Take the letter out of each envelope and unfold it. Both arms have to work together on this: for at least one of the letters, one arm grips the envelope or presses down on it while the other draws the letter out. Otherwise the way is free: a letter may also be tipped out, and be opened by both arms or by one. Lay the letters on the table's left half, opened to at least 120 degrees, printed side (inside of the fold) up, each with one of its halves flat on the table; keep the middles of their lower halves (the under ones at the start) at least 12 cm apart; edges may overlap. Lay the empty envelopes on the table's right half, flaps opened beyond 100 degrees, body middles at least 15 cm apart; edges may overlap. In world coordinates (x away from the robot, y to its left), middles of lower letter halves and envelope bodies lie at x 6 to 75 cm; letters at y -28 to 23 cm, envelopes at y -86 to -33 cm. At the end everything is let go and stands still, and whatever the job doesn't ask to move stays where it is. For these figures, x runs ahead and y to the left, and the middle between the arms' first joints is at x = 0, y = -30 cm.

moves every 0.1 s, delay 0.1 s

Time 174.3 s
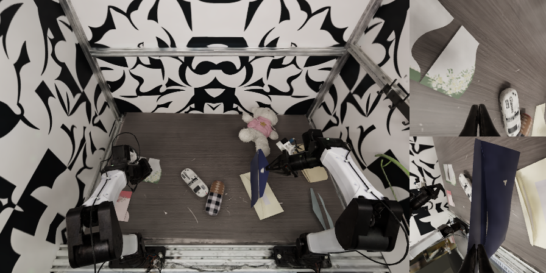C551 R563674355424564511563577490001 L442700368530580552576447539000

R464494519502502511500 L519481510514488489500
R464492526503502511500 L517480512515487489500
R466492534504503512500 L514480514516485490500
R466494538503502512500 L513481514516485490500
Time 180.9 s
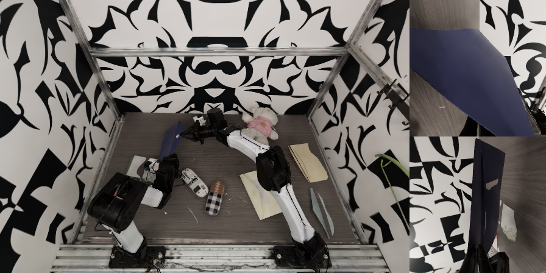C551 R478687406405532506531594489001 L466698387507529595502404529000

R532493497510498507500 L488515500497503501500
R520505495509497507500 L489513500498503501500
R514514494508497506500 L490510501498503500500
R507517495508497505500 L491509501
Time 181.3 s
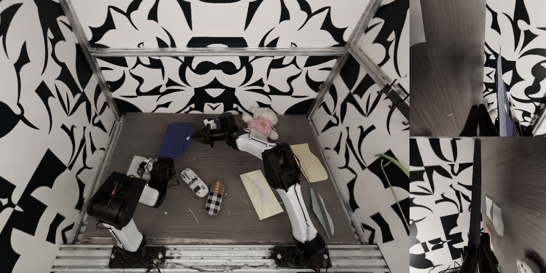C551 R488692406405529508528595490001 L461702387507533594502405533000

R504523497507498505500 L491509501
R500534499505498504500 L492510500499502501500
R497546498503499502500 L491509500498502501500
R492548498 L492507501
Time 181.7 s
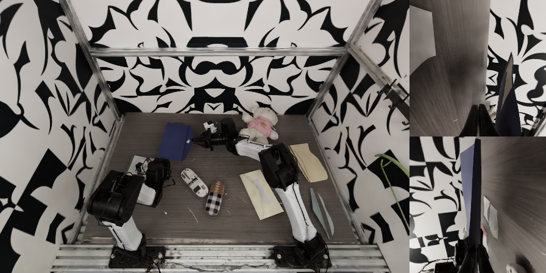C551 R488699406403524508524597497001 L456704387507535594502406535000

R489542497501500502500 L492507501
R491524498 L497507500
R491506498502500502500 L501504500
R492494498503499502500 L505500501501503500500
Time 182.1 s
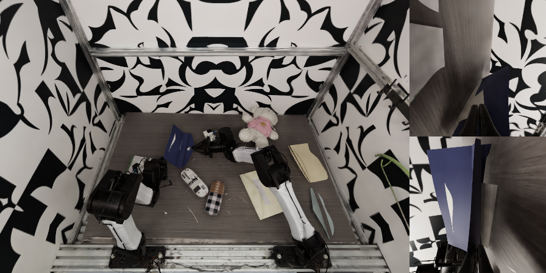C551 R487714406403524508524597494001 L452706387506537593503407537000

R493492498503499501500 L505498502502503500500
R494495497 L505498502502502500500
R496497497 L504498502
R496498496 L503498502
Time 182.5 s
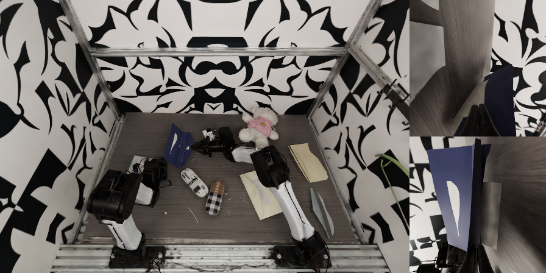C551 R486712407403523509523597496001 L453707387507537593503407537000

R496498496 L502498502
R494495497 L500495502
R491493497 L498493502
R487488497 L494489502
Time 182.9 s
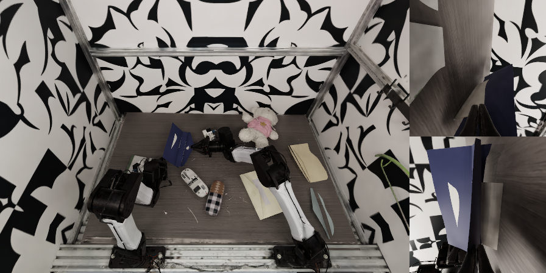C551 R486712407403523509523597496001 L452707387507537593503407536000

R485484497 L491484502
R483482497 L488479502
R482481498 L487477502
R481480498497499499500 L485476503
